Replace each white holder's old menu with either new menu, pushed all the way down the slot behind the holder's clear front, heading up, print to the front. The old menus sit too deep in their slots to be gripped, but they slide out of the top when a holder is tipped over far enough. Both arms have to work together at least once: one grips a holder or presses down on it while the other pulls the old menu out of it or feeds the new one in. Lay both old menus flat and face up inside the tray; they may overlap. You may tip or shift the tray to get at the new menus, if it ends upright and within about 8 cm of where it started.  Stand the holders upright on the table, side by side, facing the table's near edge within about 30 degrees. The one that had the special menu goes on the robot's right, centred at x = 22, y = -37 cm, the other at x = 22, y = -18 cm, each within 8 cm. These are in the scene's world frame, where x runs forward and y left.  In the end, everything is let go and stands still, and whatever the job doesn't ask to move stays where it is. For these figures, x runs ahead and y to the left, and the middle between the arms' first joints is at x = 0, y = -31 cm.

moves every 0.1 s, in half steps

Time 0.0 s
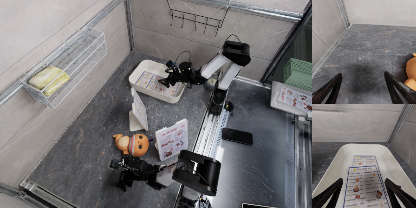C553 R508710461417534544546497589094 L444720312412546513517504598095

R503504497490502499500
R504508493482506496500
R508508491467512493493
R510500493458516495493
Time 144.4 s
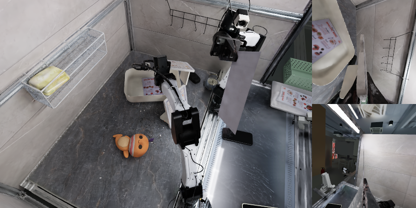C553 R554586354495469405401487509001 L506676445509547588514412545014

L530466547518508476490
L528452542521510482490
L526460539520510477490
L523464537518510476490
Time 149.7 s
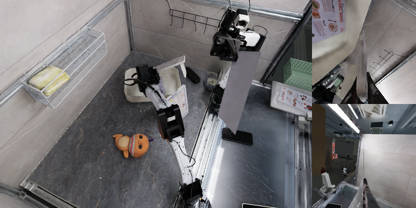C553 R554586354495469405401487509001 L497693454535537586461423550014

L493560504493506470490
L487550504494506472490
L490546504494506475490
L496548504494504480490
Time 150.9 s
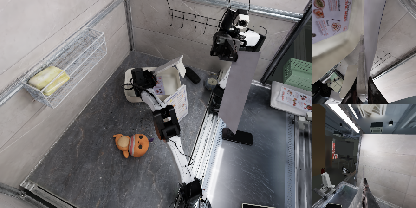C553 R554586354495469405401487509000 L495698455543531585451429551014

L503518497493500496490
L503518497493500496490
L503516497493500496490
L500516497493500496490
L500516497493500496490
L501516496493500496490
L503516497494500497490
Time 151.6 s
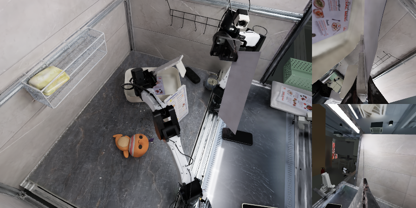C553 R554586354495469405401487509001 L495698455543531585451429551014

L501516496494500497490
L501516496494500497490
L501516496494500497490
L503516497494500497490
L503514497494500497490
L501514496494500497490
L500514497494498497490
L500514497494498497490
L500514497494498497490
L500512497496498496490
L500512497496498496490
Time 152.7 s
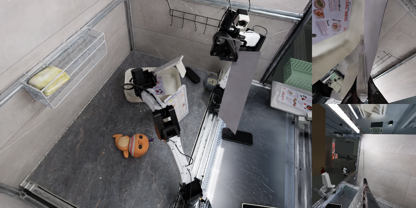C553 R554586354495469405401487509001 L495699455543531585451429551014

L500510497
L500508497494498497490
L500508497494498497490
L500506497494498497490
L501502499496500499490
L504496499497502497490
L511490500500506500490
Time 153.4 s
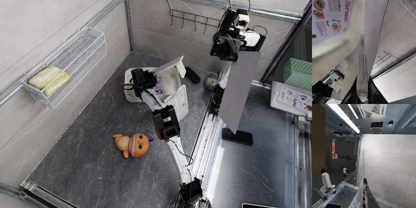C553 R554586354495469405401487509001 L495699455543531585452429551014

L517482500501510501490
L528480494503516500490
L541480490506522500490
L559474491508522503490
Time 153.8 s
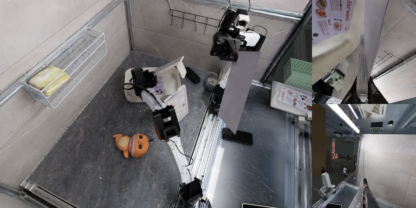C553 R554586354495469405401487509001 L495699454545532583453429553014

L576464491507522501490
L593452491507520501490
L605440491506520500490
L590438494506516500490
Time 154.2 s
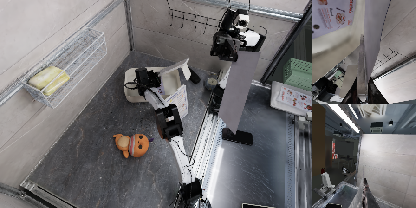C553 R554586354495469405401487509001 L504699453548534581456430556014

L576434497508512500490
L559432497510508501490
L548430497511506503490
L544428498513506504490
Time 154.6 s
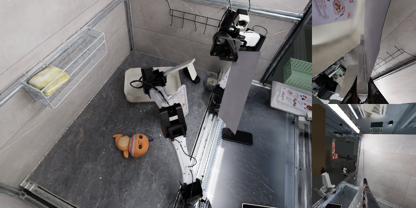C553 R554586354495469405401487509001 L511698453550536579457431559014

L537428500514506503490
L537426500514506503490
L537424500517506503490
L537422500517508503490
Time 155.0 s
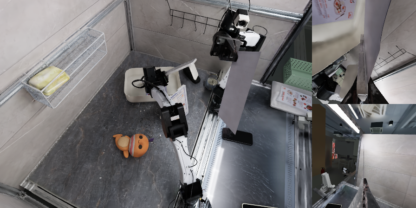C553 R554586354495469405401487509001 L513698453550537578457432559014

L540420500517508503490
L538418501517508503490
L535418501518508504490
L531420500518508504490
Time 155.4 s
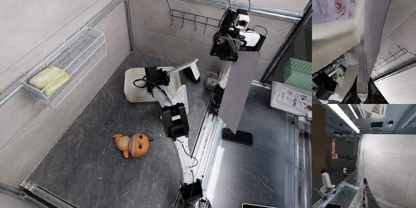C553 R554586354495469405401487509001 L515697452550538578457433560014

L527420501518508504490
L524420501520506503490
L524420501520506503490
L524420501520506503490
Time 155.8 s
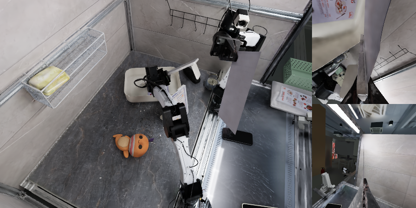C553 R554586354495469405401487509001 L516696452551538577456434561014

L521426501518506504490
L511434503521506507490
L500440506523506508490
L492444506524504510490
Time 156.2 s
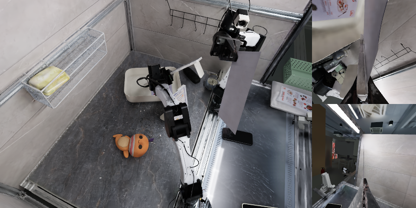C553 R554586354495469405401487509000 L520695451553538576456437563014

L489448509524502510490
L490448510523502511490
L492452509523502511490
L493462510518500510490
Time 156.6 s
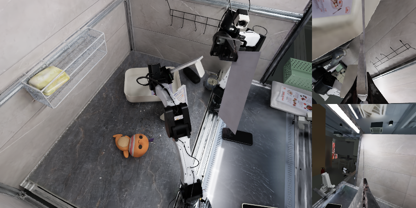C553 R554586354495469405401487509001 L520691452554535576458433561014

L493472510514500508490
L493482507509498506490
L493492504
L494502503
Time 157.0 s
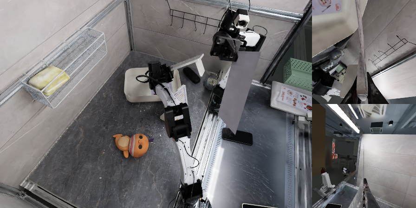C553 R554586354495469405401487509001 L520688453554532578460428557014

L496504501
L496506501
L496506501
L496506501
L496504501
L496504501
L497504500
L497504500
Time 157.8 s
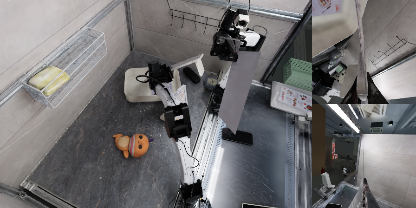C553 R554586354495469405401487509001 L520688453553532578460428557014

L497504500
L499504499
hold
L499504499
L483506497
L466506497497498497490
L441508495497494497490
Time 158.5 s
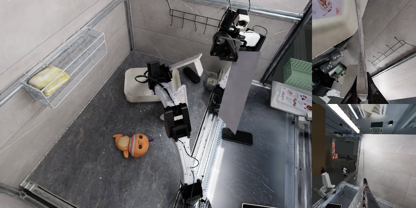C553 R554586354495469405401487509000 L518687453552533579460428556014

L424512495496494496490
L419524493494494494490
L429536495493496493490
L456556499489502492490
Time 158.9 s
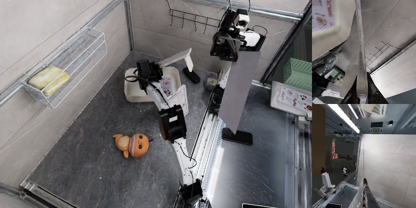C553 R554586354495469405401487509001 L502680451544529585456425549014

L472578503484504490490
L482588504484506490490
L493588504484506490490
L500588503486506492490
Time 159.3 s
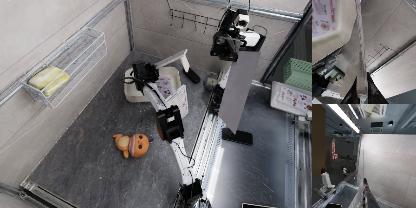C553 R554586354495469405401487509001 L498682451544530585454427550014

L504584504487506493490
L508582503490508493490
L510586504490508493490
L511594506490508493490
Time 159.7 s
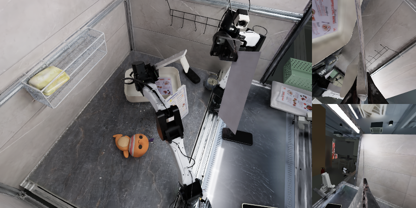C553 R554586354495469405401487509001 L497683451544530585454427550014

L510594504489506494490
L513594504490506493490
L513594504490506493490
L513584504490506493490
